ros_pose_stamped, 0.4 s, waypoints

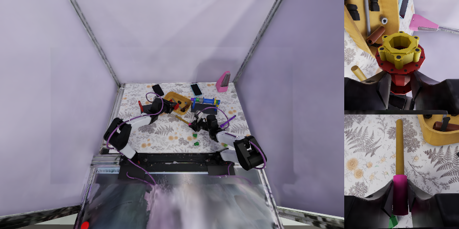R 253 -115 74, 51 76 -40, 79 -60 -13, 24. L 374 12 164, 73 -53 -43, 35 -26 90, 34. Camera -174 11 958, 51 2 -86, 1 -100 -2
right_pose: {position: {x: 0.2531, y: -0.1151, z: 0.0735}, orientation: {x: -0.763, y: -0.342, z: -0.464, w: 0.292}}
right_gripper: {position: 0.0240}
left_pose: {position: {x: 0.3739, y: 0.0123, z: 0.1640}, orientation: {x: 0.754, y: 0.385, z: 0.243, w: 0.473}}
left_gripper: {position: 0.0340}

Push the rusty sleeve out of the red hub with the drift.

right_pose: {position: {x: 0.2398, y: -0.1594, z: 0.1357}, orientation: {x: -0.784, y: -0.249, z: -0.370, w: 0.433}}
right_gripper: {position: 0.0000}
left_pose: {position: {x: 0.3721, y: 0.0102, z: 0.1642}, orientation: {x: 0.754, y: 0.386, z: 0.243, w: 0.472}}
left_gripper: {position: 0.0000}
